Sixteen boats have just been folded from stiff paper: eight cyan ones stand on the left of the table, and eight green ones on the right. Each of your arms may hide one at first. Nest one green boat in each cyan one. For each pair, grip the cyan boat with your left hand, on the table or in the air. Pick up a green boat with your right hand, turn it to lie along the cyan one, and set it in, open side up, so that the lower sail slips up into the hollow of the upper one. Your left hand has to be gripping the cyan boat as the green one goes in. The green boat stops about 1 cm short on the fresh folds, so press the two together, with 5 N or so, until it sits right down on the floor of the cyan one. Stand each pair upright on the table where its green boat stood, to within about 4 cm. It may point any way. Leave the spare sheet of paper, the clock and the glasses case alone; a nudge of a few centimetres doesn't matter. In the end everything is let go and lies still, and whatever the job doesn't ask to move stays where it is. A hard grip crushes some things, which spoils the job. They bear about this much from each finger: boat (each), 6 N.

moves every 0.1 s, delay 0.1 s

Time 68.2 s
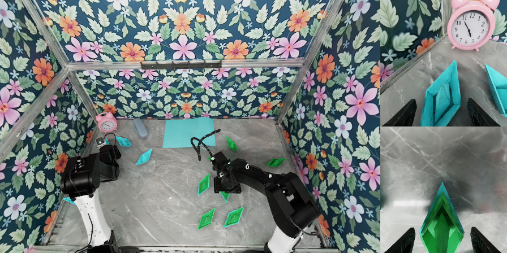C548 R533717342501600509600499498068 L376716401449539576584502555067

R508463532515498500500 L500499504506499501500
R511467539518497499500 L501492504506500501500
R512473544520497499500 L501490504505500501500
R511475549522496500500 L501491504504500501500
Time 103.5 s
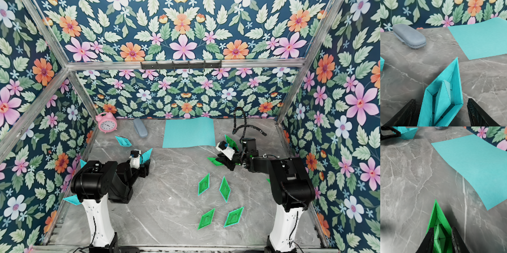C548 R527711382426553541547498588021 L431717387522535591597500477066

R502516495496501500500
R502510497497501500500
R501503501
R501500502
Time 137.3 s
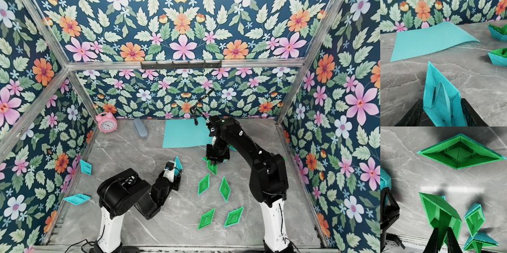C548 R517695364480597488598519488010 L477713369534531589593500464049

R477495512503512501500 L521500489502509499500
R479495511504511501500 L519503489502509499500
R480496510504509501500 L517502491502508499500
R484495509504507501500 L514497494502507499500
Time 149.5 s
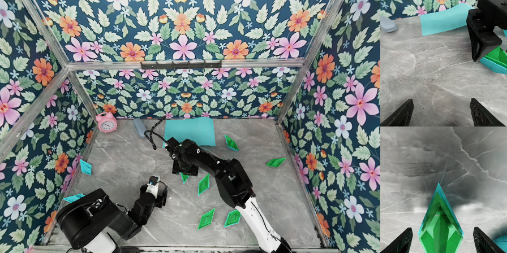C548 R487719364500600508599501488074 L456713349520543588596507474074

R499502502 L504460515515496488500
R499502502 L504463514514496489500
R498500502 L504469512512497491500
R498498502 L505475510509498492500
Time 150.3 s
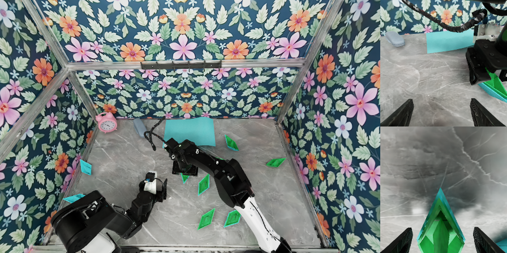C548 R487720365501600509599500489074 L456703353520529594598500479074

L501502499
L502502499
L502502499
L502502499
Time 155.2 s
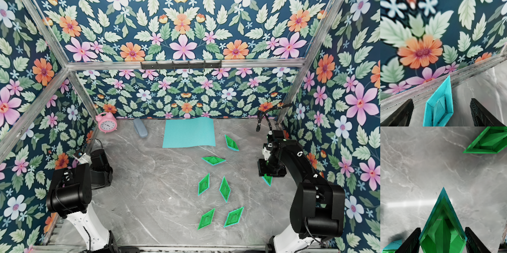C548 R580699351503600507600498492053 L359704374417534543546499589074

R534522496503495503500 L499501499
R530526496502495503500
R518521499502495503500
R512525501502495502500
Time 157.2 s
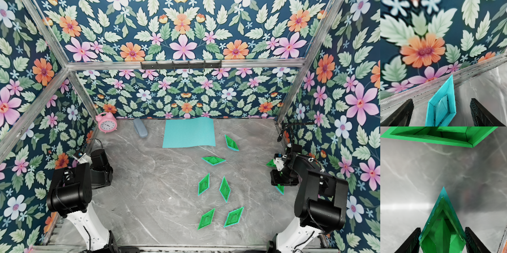C548 R597718349503600509600497497053 L359704373416535541544500590074

R498506496500499503500
R499503499
hold
hold
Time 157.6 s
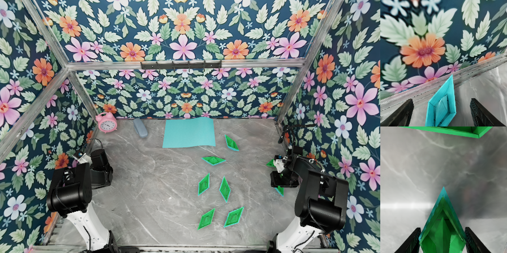C548 R596719348501600509600500498053 L359704373416535541544500590074

hold
hold
hold
hold
R500495499499501500516 L500509500501500500492
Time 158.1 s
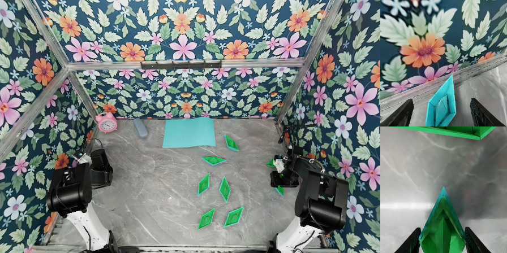C548 R596719348500600510600500498053 L359704373416535541544500590074

R500490499499501500516 L500518500501499500492
R500482500500501500509 L500527500501498500495
R500475501 L499529499502497500500
R502464506504507499500 L498520500504497501500
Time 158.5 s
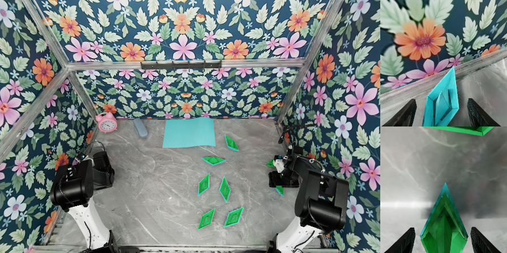C548 R596719348499600508600501498068 L359712373416537540544503590067

R502455509508512499500 L498511501505497502500
R503456513511518498500 L498499502506498502500
R503461515513522498500 L498493502506498502500
R502471516514525497500 L498492501505498502500
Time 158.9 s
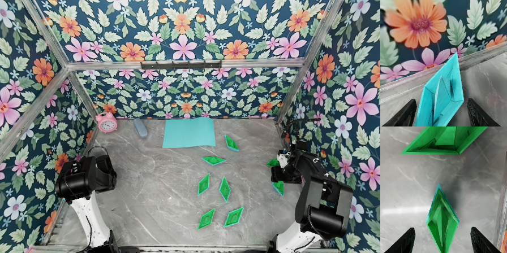C548 R597710351501599515599500488068 L359719373416537539543503590066

R503475518515527496500 L498493500504498502500
R505478520516528494500 L498494499503498502500
R505481520516528493500 L499495499503498501500
R507484521516528491500 L499497499
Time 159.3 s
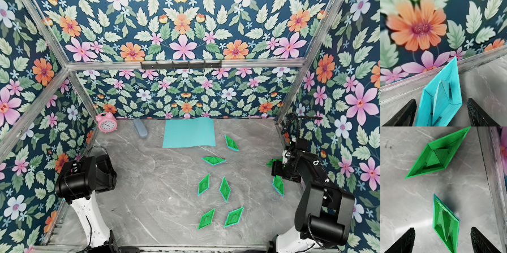C548 R597705355507597524594502466068 L359717373415536540543501590066

R508484521516529490500 L499498499
R510483522517529489500
R511482522517530488500
R512482522517530487500
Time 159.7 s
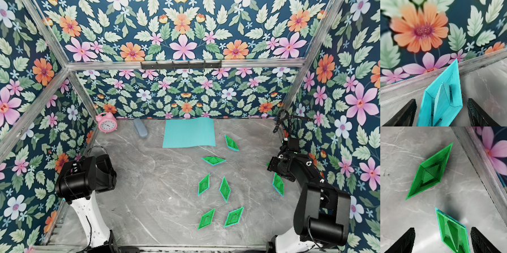C548 R597705359520593530583500445068 L358717373415535539542500591066

R512483521517530486500
R513487520515530485500
R513490519514531485500
R514489519513531484500
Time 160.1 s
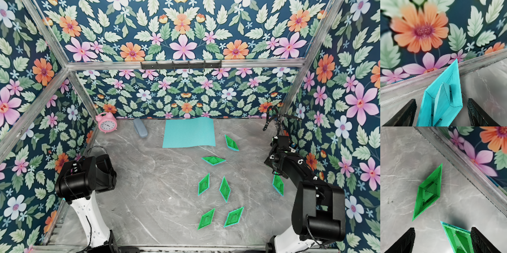C548 R597704364538587533568498426068 L358717373415535539542500591066

R514483522515531483500
R514479522515531482500
R513480519514531481500
R513484515511530481500
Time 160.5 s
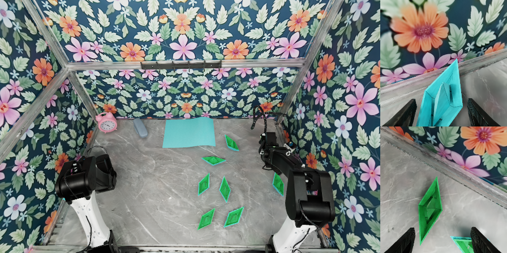C548 R599705371555579527547498412068 L358717373415535539542500591066

R512486511509530481500
R512489508507529480500
R511491505506528480500
R509490499504521483500
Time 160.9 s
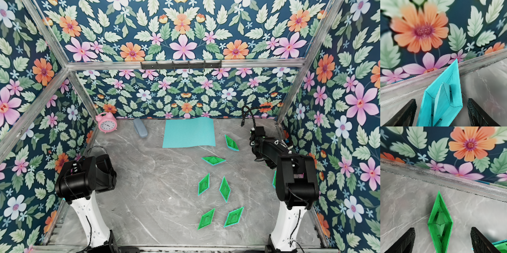C548 R601706377571569515522499402068 L358717373415535539542500591066

R507491495503516485500
R506489494502511487500
R504490498502509488500
R503493499501507489500
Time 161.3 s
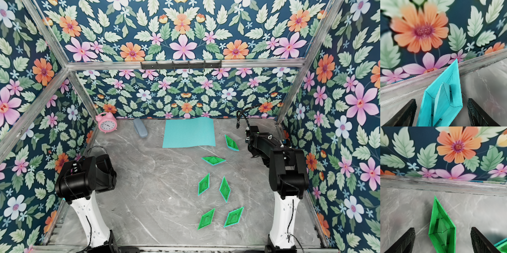C548 R602708378577563504506499400068 L358717373415535539542500591066

R503492499501506490500
R502492499501504491500
R502492499501502491500
R502491500500501492500
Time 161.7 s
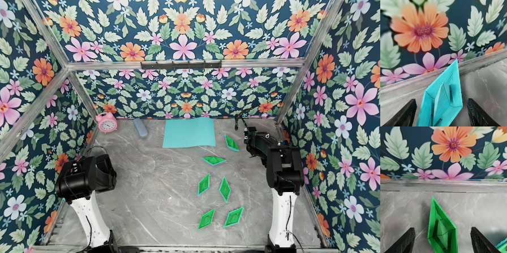C548 R602710378579561500500499400068 L358717373415535539542500591066

R501490501500500492500
R501489501500500492500
R501487501500500492500
R501487501500500492500
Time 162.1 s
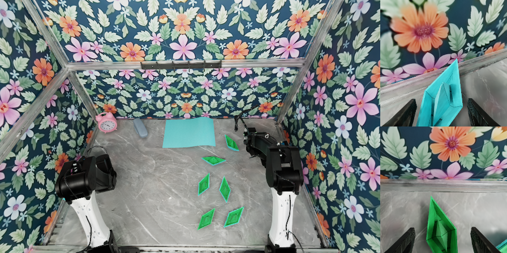C548 R603711377580560499499499400068 L358717373415535539542500591066

R501487501500499493500
R501489501500499494500
R501492500500500495500
R502494499500500497500
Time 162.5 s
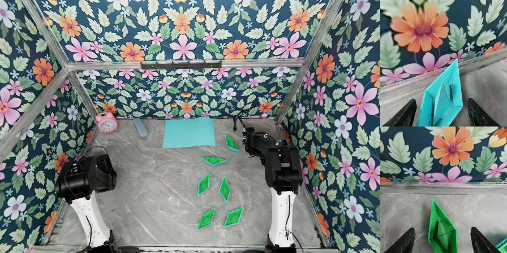C548 R602709378582557499500499400068 L358717373415535539542500591066

R501496500
hold
hold
hold
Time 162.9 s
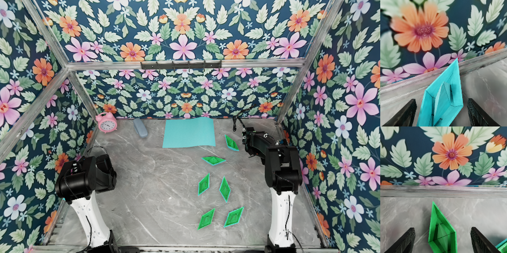C548 R603708378584555499500499400068 L358717373415535539542500591066

R499506500500500501460
R498510500500500501460
R498510500500500501470
R498514500500500501491
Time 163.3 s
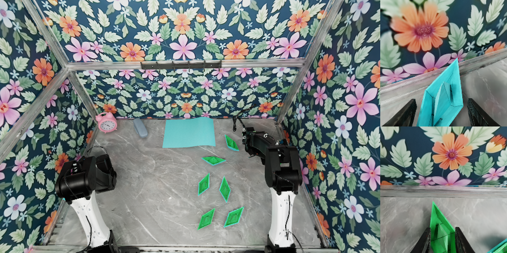C548 R603708378584555499500499400027 L358717373415535539542500591066

R498516499
R498518499
R498518498
R498517499
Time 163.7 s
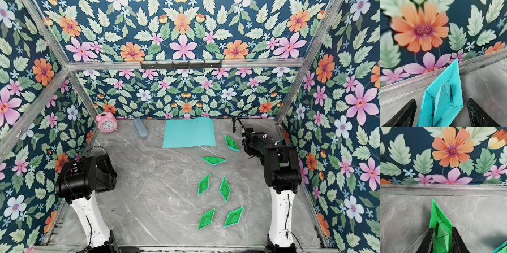C548 R603710378584555499500499400021 L358717373415535539542500591066

R498517499
R498514499
R498512499
R499509498
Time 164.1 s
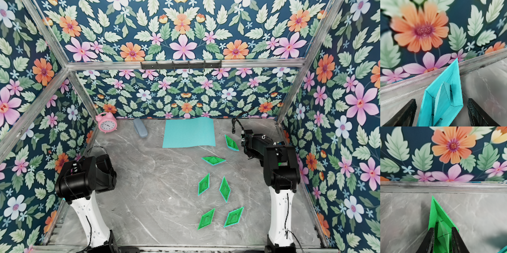C548 R603713378584555499500499400021 L358717373415535539542500591066

R499508498
R499508498
R499508498
R499507498
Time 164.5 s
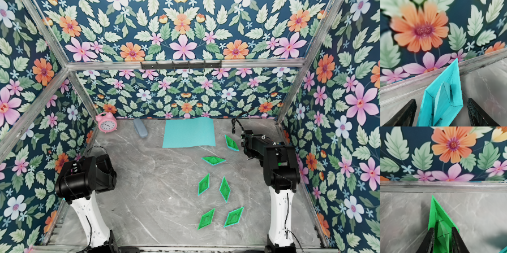C548 R603713378584555500500500400021 L358717373415535539542500591066

R499506499
R499503500
R499502500
hold
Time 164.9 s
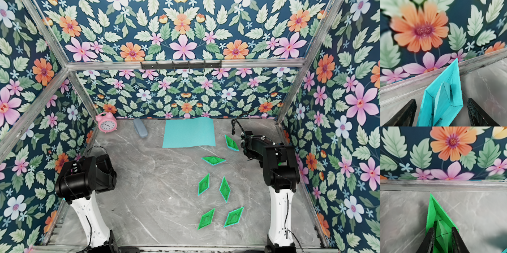C548 R602715378584555499500499400021 L358717373415535539542500591066

hold
R499501500500500501488 L500500500500500500482
R499502499500500501488 L500500500500500500482
R497507498499501502494 L500500500500500500490
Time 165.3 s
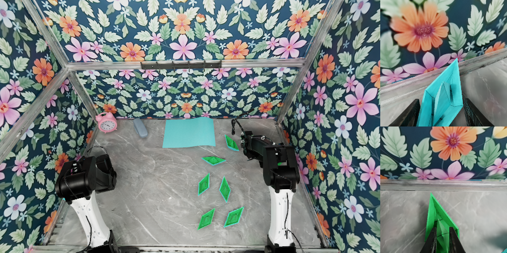C548 R602715378584555499500500400012 L358717373415535539542500591054

R496512497498501504500
R498501498499500502500 L501496500
R499491500500499500500 L502493500500501500500
R495477501500497500500 L516486501500509501500
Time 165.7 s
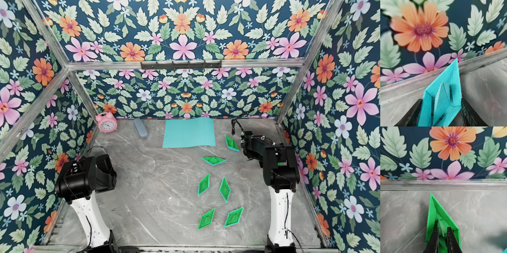C548 R602715378584555499499500400010 L358717373415535539542500591049

R492463501499495500500 L529482503500517501500
R492463501500495500500 L526486504500516501500
R488455503501491500500 L528487509501519501500
R483452505501487500500 L532490511502522501500
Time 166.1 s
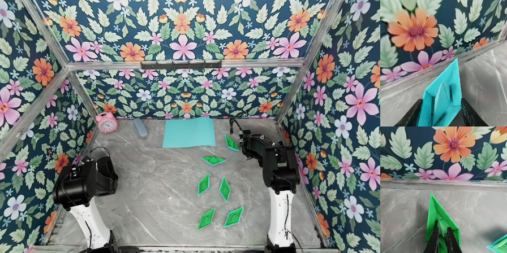C548 R600710378583555502503499400010 L366713372421536549553501585049

R475454505501481500500 L539493509501526501500
R468456508501477500500 L544491512503528501500
R465462510502475500500 L545490515504529502500
R463467513502473500500 L545490514504529502500
